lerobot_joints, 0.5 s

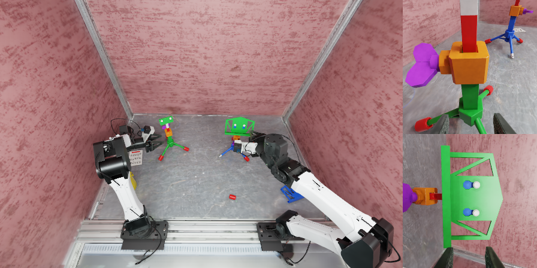R joints 30 61 49 -8 17 -81, 341 -169 291, 93 18 -33, 33 3 94, 35. L joints 20 119 74 -26 77 72, 433 289 128, 40 -89 -22, -91 -41 -2, 46. Camera -120 75 863, 63 -2 -78, 0 -100 3
{"right_j1.pos": 29.7, "right_j2.pos": 60.8, "right_j3.pos": 48.8, "right_j4.pos": -7.9, "right_j5.pos": 16.9, "right_j6.pos": -81.0, "right_grip.pos": 37, "left_j1.pos": 19.8, "left_j2.pos": 119.0, "left_j3.pos": 74.2, "left_j4.pos": -26.2, "left_j5.pos": 77.0, "left_j6.pos": 71.8, "left_grip.pos": 50}

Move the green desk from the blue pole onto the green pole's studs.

{"right_j1.pos": 28.0, "right_j2.pos": 62.5, "right_j3.pos": 44.5, "right_j4.pos": -3.8, "right_j5.pos": 17.6, "right_j6.pos": -79.6, "right_grip.pos": 37, "left_j1.pos": 19.8, "left_j2.pos": 119.0, "left_j3.pos": 74.8, "left_j4.pos": -27.8, "left_j5.pos": 76.1, "left_j6.pos": 72.0, "left_grip.pos": 51}
